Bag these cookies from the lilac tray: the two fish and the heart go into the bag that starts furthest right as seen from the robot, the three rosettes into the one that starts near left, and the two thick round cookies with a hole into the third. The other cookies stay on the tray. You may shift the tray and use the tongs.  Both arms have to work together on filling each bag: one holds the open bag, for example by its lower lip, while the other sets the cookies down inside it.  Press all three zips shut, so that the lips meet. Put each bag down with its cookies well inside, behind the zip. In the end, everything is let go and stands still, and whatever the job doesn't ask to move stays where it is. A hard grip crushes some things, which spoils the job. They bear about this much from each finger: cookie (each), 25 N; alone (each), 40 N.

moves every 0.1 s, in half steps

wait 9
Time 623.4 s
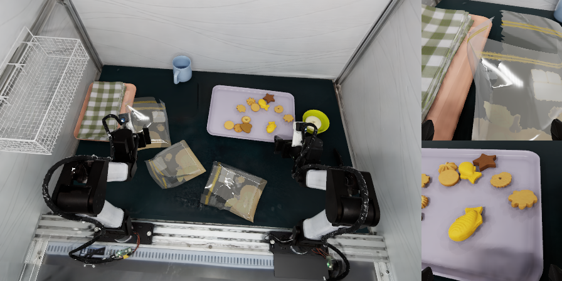C562 R582725375488548587599508510094 L428722384488542590599498514094

R504496509495490495500 L508472494488510506490
R508492518490480491500 L516444485479520510490
R505486522492478492500 L515436489481520510495
R504480528491472488500 L525438481477526513491
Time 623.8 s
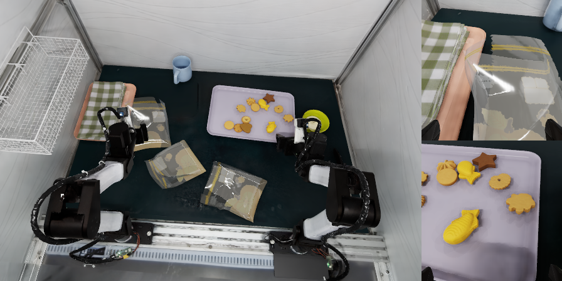C562 R584723377485552584599505515094 L429711383492544589600501508083

R499488524485464486500 L531472462460530515491
R500490527481458483500 L549496439448534519488
R502492527479456483500 L559494429450536520492
R498504518477456484500 L570508417450538520489
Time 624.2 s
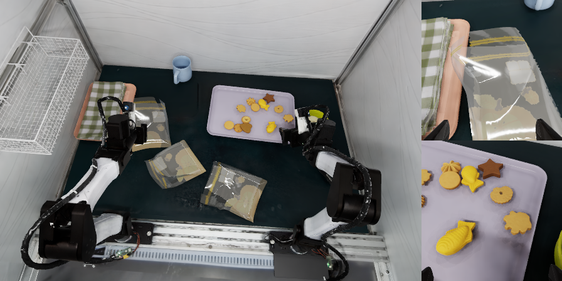C562 R586719384477558578595498530094 L436706377501559581599509492067

R495510511474456486500 L569520413450538521493
R494514501477464491500 L549520429462528516500
R494512501479464491500 L546512433465526517493
R495510503479464491500 L548506431467526517493
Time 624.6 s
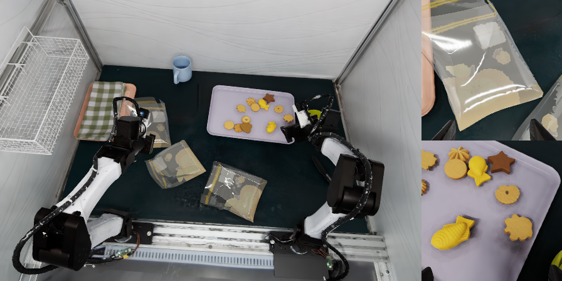C562 R587719387470566568589495545094 L446710366508575566596513474058

R497506505483468492500 L543496446475522513500
R498504508483468492500 L541492444474522515492
R499506506481464492500 L541494437472522516493
R497508505483470494500 L537492447476520515500
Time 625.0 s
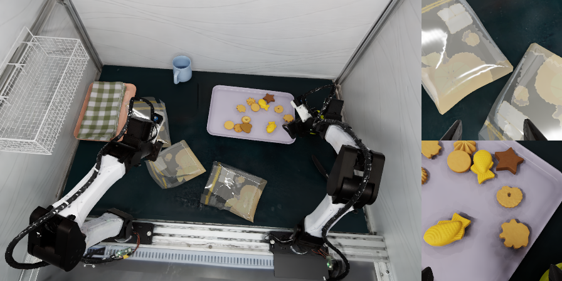C562 R589718392466573560582492557094 L454709358512583554590514459049

R499510504483468494495 L538498443474520517493
R498512502479466493495 L537504437469522518493
R498510502483470494495 L533502446474518515500
R500512502481470494495 L536500442472518516493
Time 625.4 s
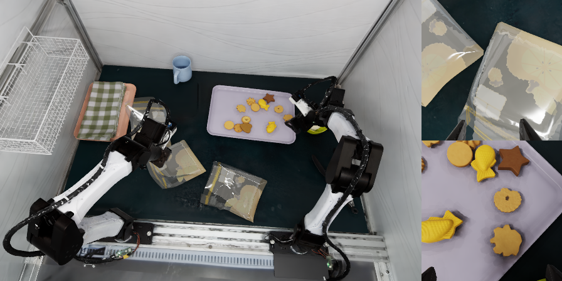C562 R590719395463578550573491567088 L462709350512590542583514446041

R498516498479468493495 L539500437470520516493
R500514500480472496495 L535498446474516515500
R502518498479470493495 L534500442472518514493
R503520495477468491495 L537500435468520515493
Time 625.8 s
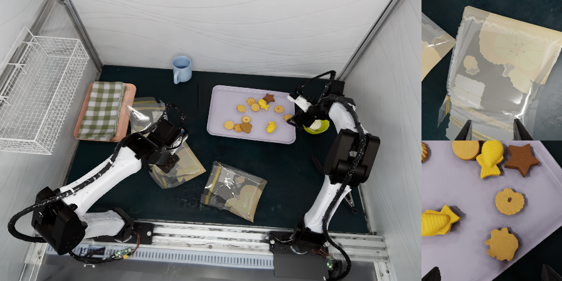C562 R591719399461583541563492577081 L469709342509595529575513435031

R503518497479472491495 L535498444472516514500
R504522493477472491495 L531508445470518514495
R503522488475472492495 L522518448470518514495
R504520491477474493495 L521520452472518514500
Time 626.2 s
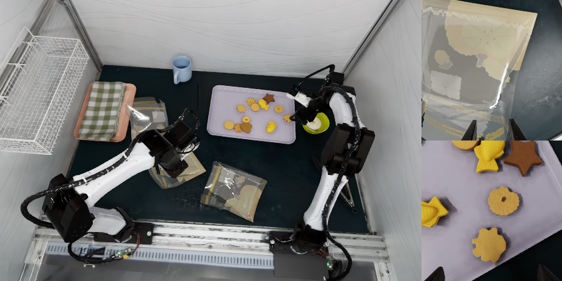C562 R594720404462587532553492584074 L475711336505599516567508426025

R501520486479476493495 L515524462475516511500
R499520477479480495495 L508522473479514510500
R497518477480482498495 L504520480484512509500
R494518480482484498495 L504518482486512507500
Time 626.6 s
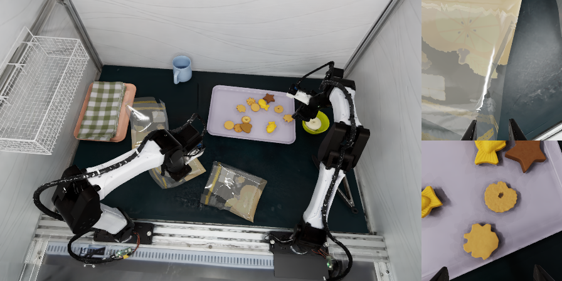C562 R596721405463589526546493589067 L476716333501600507562505422025

R492518480482486498495 L504514484487512505500
R492516480484488498495 L504514484489512504500
R490514481484488500495 L503514486488512506500
R489514483484488500495 L503516486488512506500
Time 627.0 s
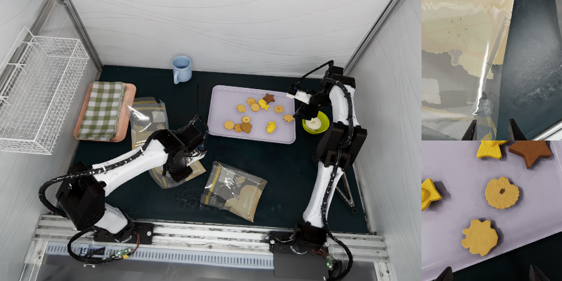C562 R597722406464591522542494590061 L477718332500600503559502419025

R487514483485490501495 L503514486489510504500
R486516478485492501495 L503508488491508502500
R485516474485494503500 L502502490494506501500
R486514478487494503500 L500502490495504503500
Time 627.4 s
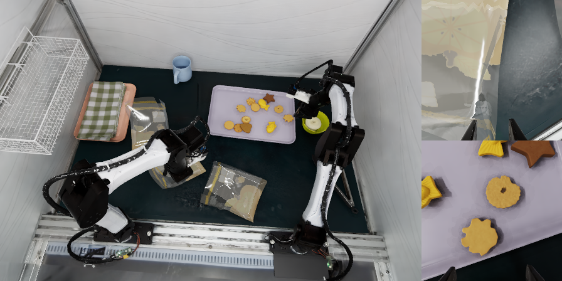C562 R597722406465591520541496591056 L477719331499600501557501418025

R487512483489494504500 L500502492495504503500
R487512485491496504500 L500502492495502503500
R487512485491496502500 L500500492
R491508488493498503500 L499498494
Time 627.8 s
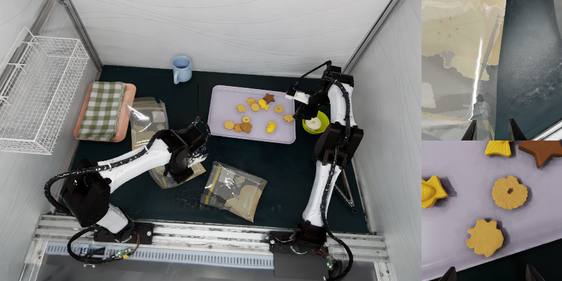C562 R595723404464592517539499592056 L477720331499600500557501418025

R494506490 L501496496
R497506495
R500504498
hold
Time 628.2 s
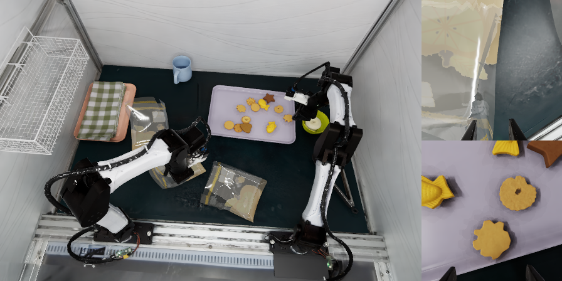C562 R595724403463592514539501592056 L477719330499600499556500417025

hold
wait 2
L503516497500502498500
L504532491500504498500
R492528506 L502550490
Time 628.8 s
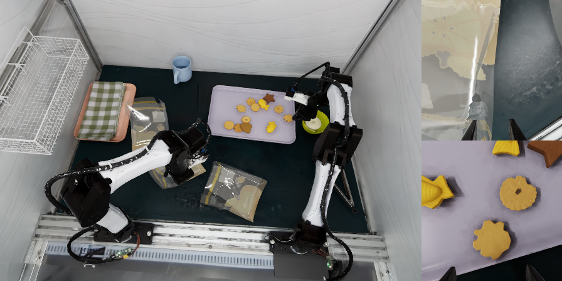C562 R595724403463592514539501592055 L478720330499600499556500417025

R485556511 L499562494
R483558511 L502552500
R480544518 L505548505
R480530524508500500500 L505546505
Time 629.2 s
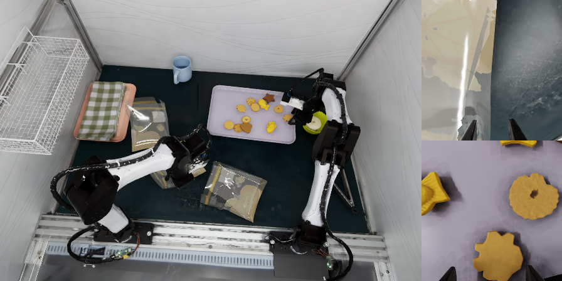C562 R593732403463592512537503593055 L477728329498600498555500416025

R485522521508502500500 L503544503
R491518514 L502540502
R493512511504504501495 L502528502
R496502509504502501495 L502520502
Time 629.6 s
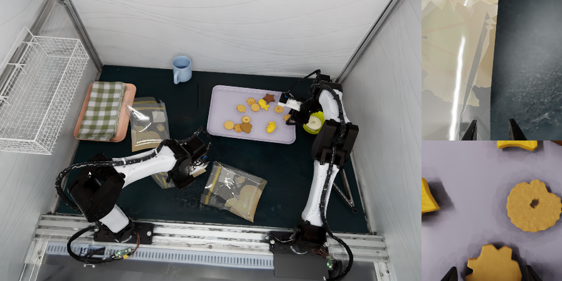C562 R592735404463592514537501593052 L478733329498600498555500416025

R496502507502502500495 L498514500502502500475
R495504505502502500495 L497512497500502500475
R497504505502502500495 L495512497500500500492
R495502503500502500495 L495512497
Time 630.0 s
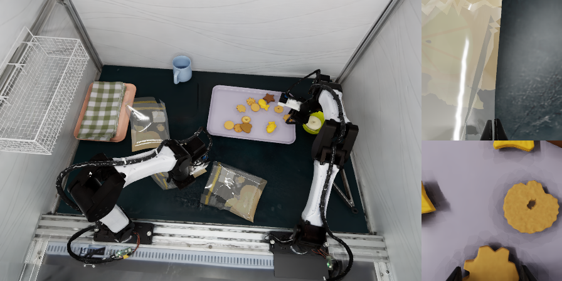C562 R592736405463592515537500593046 L478733329499600499555500416002

R495500503500502500495 L495512497
R496500501500502500495 L495510497
R496500501500502500495 L495510497
R498502502500502500495 L495510497
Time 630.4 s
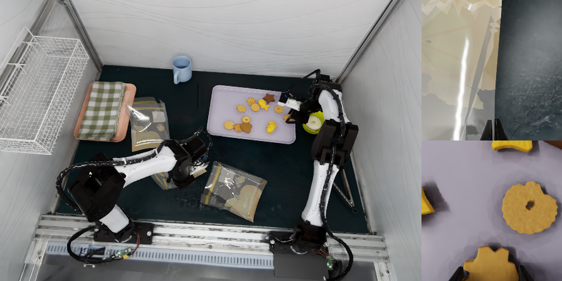C562 R591736405463592515538500592043 L478733329499600499555500416002

R498500502500502500495 L495510497
R498500500500500500507 L495510497
L495510497
L495510497
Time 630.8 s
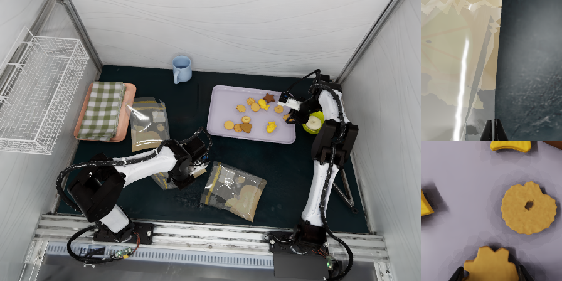C562 R591736405463592515539500592043 L478733329499600499555500416002

L495510497
L495510497
R498482498 L495496497
R498460498 L495482497
R497436485 L495458497
R498414473 L496432499
R501422476 L500436502
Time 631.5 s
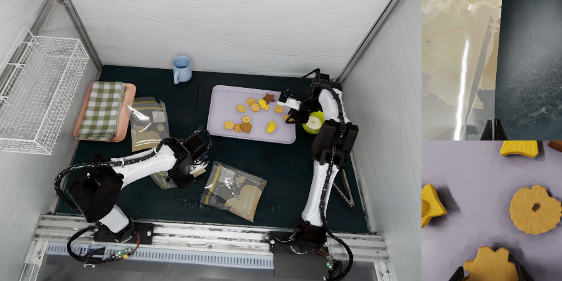C562 R590733403462592513538503592043 L478729329498600498555500416002

R504428484 L500450502
R505444495507500497500 L493474496
R507460495 L493484494
R505464495 L496484499
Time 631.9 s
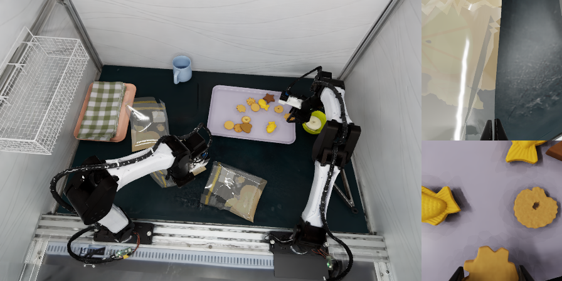C562 R590729402463592513538502592043 L478727329498600498555500416002

R507466497 L498484500
R506472499 L500484502
R506484501 L503486505
R506498501 L503492505
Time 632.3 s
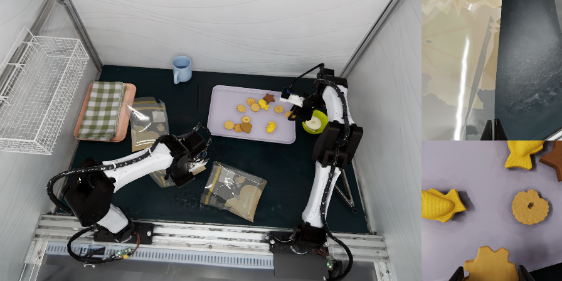C562 R590724402463592515538500592043 L478725329499600499555500416002

R504504501
R503504503
R502504502
R502504502
R502504502
R502504502
R502504502
R502504502
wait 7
R480488496500498500500 L504494509500484502499
R461476489502494500500 L506486518497468503499
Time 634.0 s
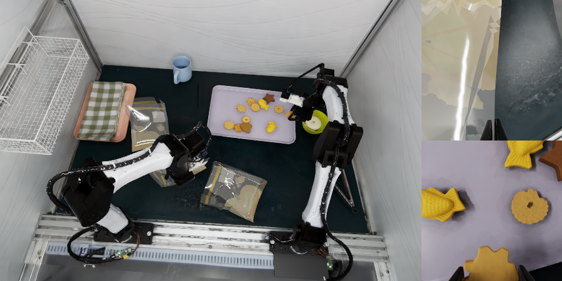C562 R590724402463592515538500593043 L478724329499600499555500417002

R449462482504492499500 L512482529497454505499
R435450477504490499500 L513488534494446507499
R431438478508490500500 L509496533492442508499
R435436479508492500500 L506498530490440510499
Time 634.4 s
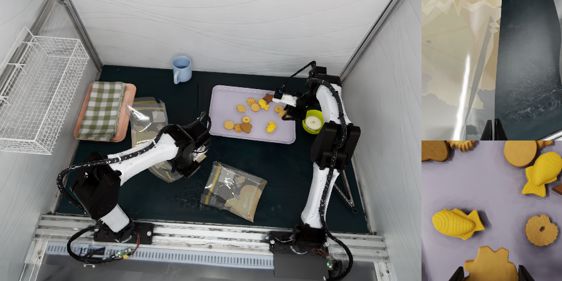C562 R581719399463592515531498595043 L482720336499600499574500433002

R438444474506494499500 L505496532490438508499
R440450474504494499500 L505496534488438508499
R436456473504494499500 L503496533488438508499
R434458473504494499500 L503498533488438508499
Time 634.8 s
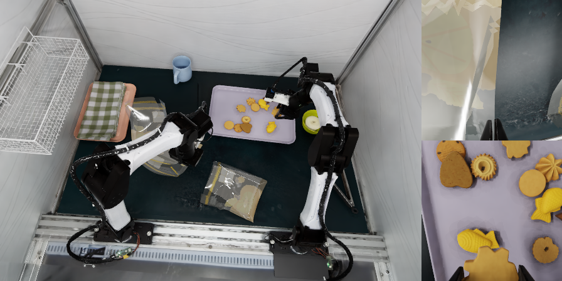C562 R571713396463592515525495597043 L484718343499600496590499457002

R435460471504494499500 L501500533488440508499
R437458471504494499500 L501500533486440507499
R436458473504496499500 L498500534486438507499
R436460473504496499500 L498500536486438507499
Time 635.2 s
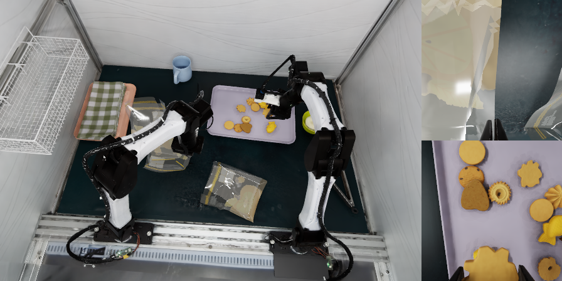C562 R561708393463592515519492598043 L485716350501600493599498484002

R437462471504496499500 L496500534487438505499
R437462471504496499500 L494500534487440505499
R437462471504496499500 L492500533485440505499
R437462471504496499500 L492502535485440505499
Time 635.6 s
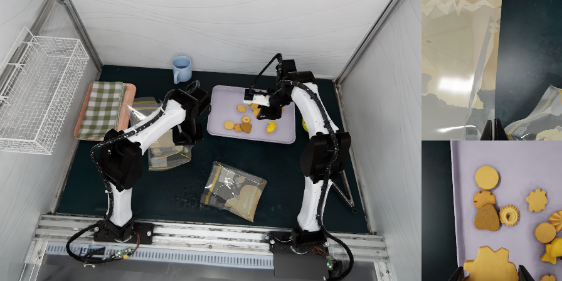C562 R550703389463591515514490598043 L486714358505599491599496512002

R437462471504496499500 L490502535485440505499
R439460472506496499500 L489504532483440504499
R439458472506496499500 L489504530483440504499
R441454472506496499500 L489504530483440502499
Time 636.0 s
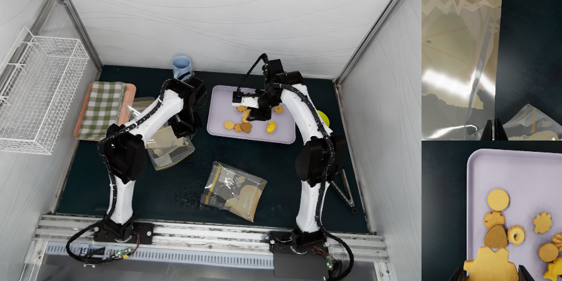C562 R539700386463592514508488599043 L485712366509599490592496540002

R438452474506496501500 L488506528483440502499
R440448474508496502500 L486506527483440502499
R441448472508496502500 L486506527483440502499
R441450470506496499500 L486506527484440500499
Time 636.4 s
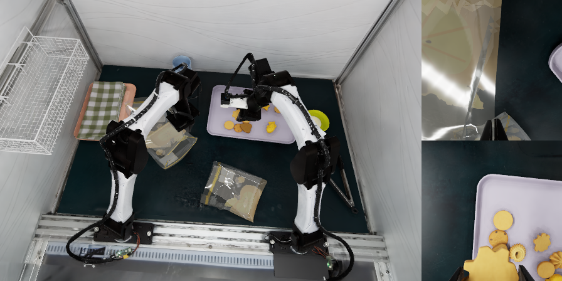C562 R529696383462591515503485599043 L484710372514599490577495564002

R439448472506496499500 L484508523484438500499
R439450472506496499500 L484508523484438500499
R442464466504496499500 L484510523484438500499
R448478459500496498500 L484510523484440498499
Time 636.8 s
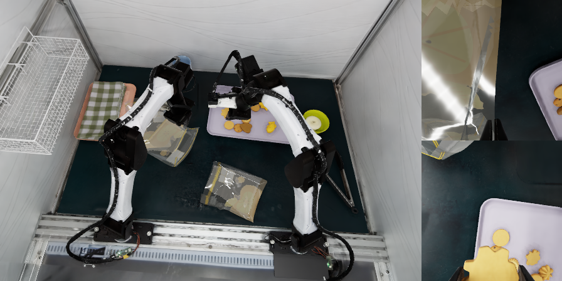C562 R518689379461590518497479598043 L482708377519598493555495583002

R451484456499496496500 L485518519484440498499
R451478454500496498500 L485522519486440497499
R466478468 L493524515488456497499
R477484464502502500500 L493526513490458498499
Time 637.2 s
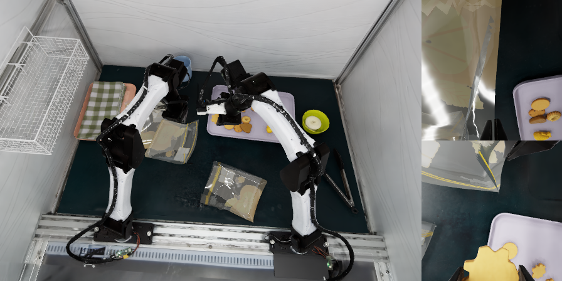C562 R510688373461591515492480598043 L480708381523597495533497594002

R488486460 L493522511490460498499
R489486457504504501500 L492520508492460498499
R489480469505502503500 L492514506494470499499
R486480478507502504500 L495510505497474497499
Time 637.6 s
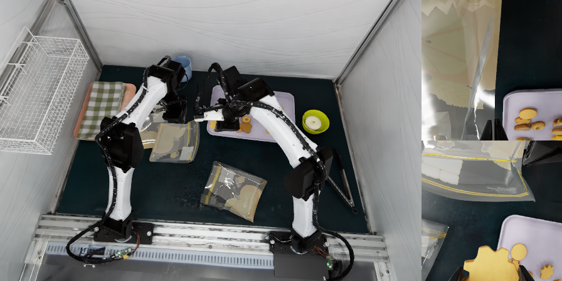C562 R509687367462591515490480598043 L479711382524597496518500598002

R489486483507502504500 L497502505498476498499
R490490479 L495500503498478498499
R491488477 L495496503498478498499
R490484479505502503500 L496496501499480496499
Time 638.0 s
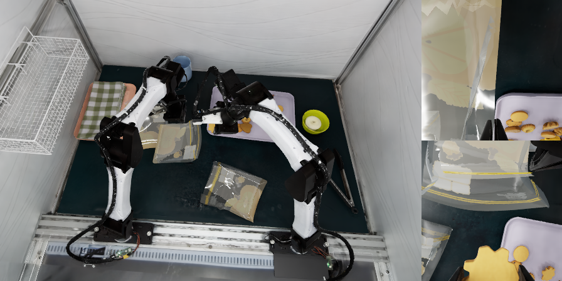C562 R508688364463592515490480597043 L479712383525597497510500600002

R492484480505504503500 L496496501499480496499
R490486481505502503500 L496496501498480498499
R493488486503504503500 L496496499498484498499
R496488491503504505500 L497496497498490498499
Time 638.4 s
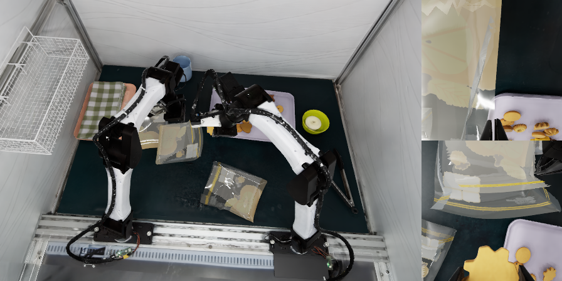C562 R507687362463592516489479597043 L479712384526596499503500600002

R497488495503504505500 L495496495498492500499
R499488496503504505500 L495496497498494500499
R499486496503504505500 L495496495
R499486496503504505500 L497496495
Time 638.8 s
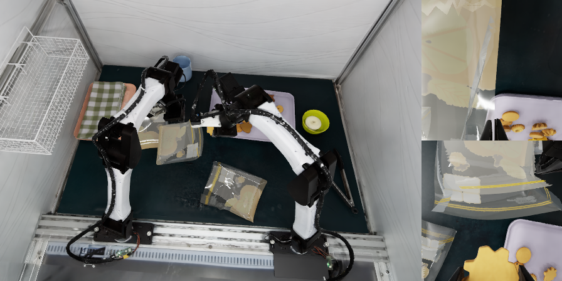C562 R507687362462591516490479597043 L478712384527596499501500600002

R499488496 L497498495
R497492497
R496498499
R496502499
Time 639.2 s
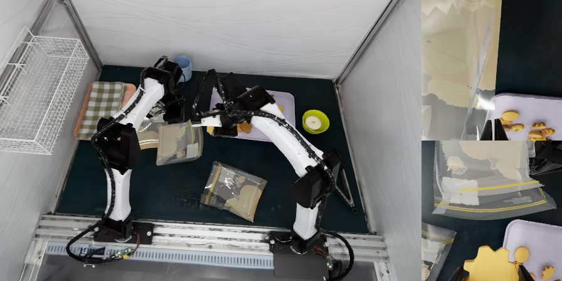C562 R507685361461590518492477597043 L478711383527596499500501600002

R498504500
R500504500
R500504500
R500504500
R500504500
R500504500
R500504500
hold
R500504500
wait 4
R477522501
R456544502500498500500
R448550503
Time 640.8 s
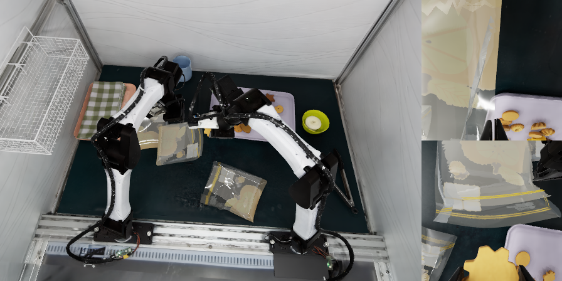C562 R503688360461590518490477597043 L478711383527596499500501600002

R441562507500498502500
R444560514501500506500
R449548515501502506500
R451540516501500515500
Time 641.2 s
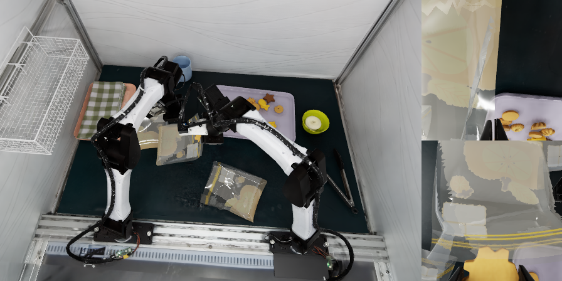C562 R495697360460590516488477597043 L478711383527596499500501600002

R456532515499498520500
R465526510499498522500
R463518508499496524500
R465508509501496525500
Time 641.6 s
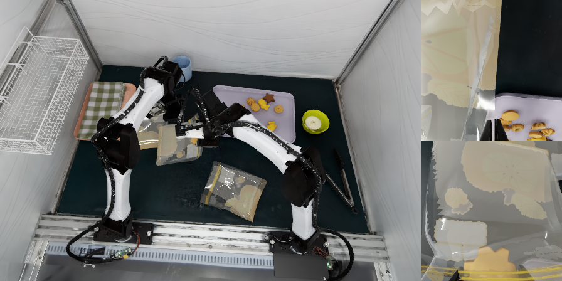C562 R492703360454588515489477597043 L478711383527596499500501600002

R467500509501496525500
R470496507499498524500
R474492506499498522500
R476492505500498518500
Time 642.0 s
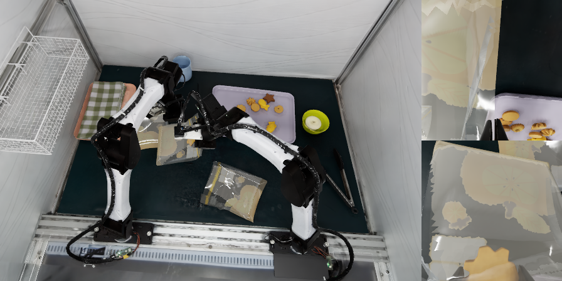C562 R488706360448584514489477597043 L478711383527596499500501600002

R476492505501498515500
R480490506500498510500
R485490505500500510514
R487492503498500508514
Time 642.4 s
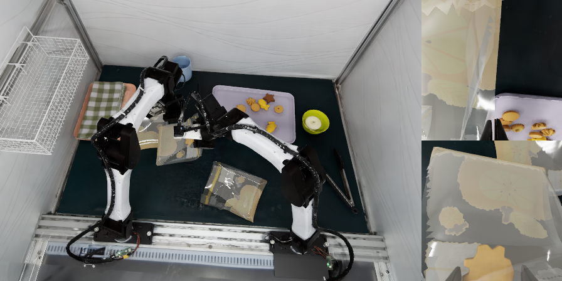C562 R487705361446583515490476597051 L478711383527596499500501600002

R489492502498498508509
R490494500497498505500
R490494500497498505500
R492496500
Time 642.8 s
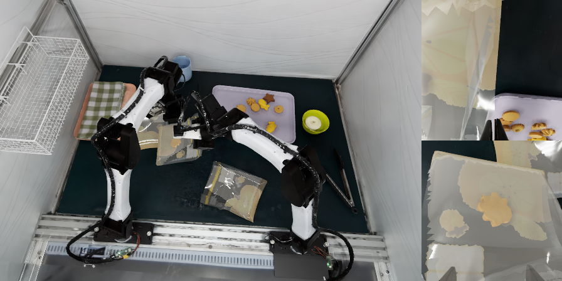C562 R487705361445582514490476597056 L478711383527596499500501600002

R493496503
R495496505
R497498505
R499498506
